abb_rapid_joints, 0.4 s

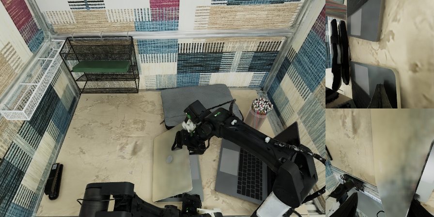R joints 39 95 83 -58 -24 43, 251 -21 166, -2 50 -86, -2 -86 -50, 66. L joints -92 105 46 4 -45 30, 106 -80 36, 69 -43 -58, -62 7 -78, 0. Camera -124 40 876, 64 1 -77, -1 -100 -3
T_ROB_R: MoveAbsJ [38.5,94.8,82.7,-58.2,-23.7,42.7], vmax, fine, tool0;
T_ROB_R: g_MoveTo 66.1;
T_ROB_L: MoveAbsJ [-92.2,104.7,46.4,4.0,-45.1,30.1], vmax, fine, tool0;
T_ROB_L: g_MoveTo 0.0;

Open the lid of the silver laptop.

T_ROB_R: MoveAbsJ [42.8,99.6,93.8,-63.4,-20.9,46.8], vmax, fine, tool0;
T_ROB_R: g_MoveTo 48.4;
T_ROB_L: MoveAbsJ [-92.0,107.4,45.7,7.3,-44.7,31.7], vmax, fine, tool0;
